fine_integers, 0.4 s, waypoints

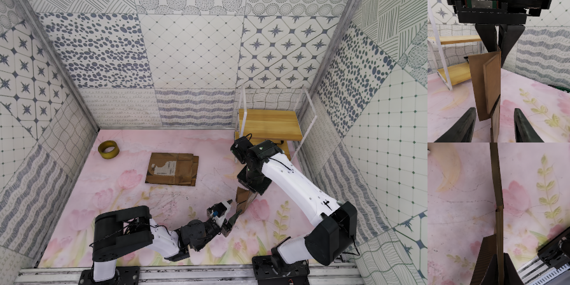R 226 -216 195, 11 -12 -99, -71 -71 0, 3. L 171 -144 161, 60 -80 2, -80 -60 0, 46. Camera -133 -28 888, 64 -7 -76, -7 -100 2
22596,-21645,19514,28316,-11748,2322,337,17092,-14428,16093,16520,-8215,16766,4599

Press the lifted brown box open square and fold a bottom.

22595,-21645,19513,28315,-11746,2317,48,17949,-16263,11159,16697,-8402,16642,4078
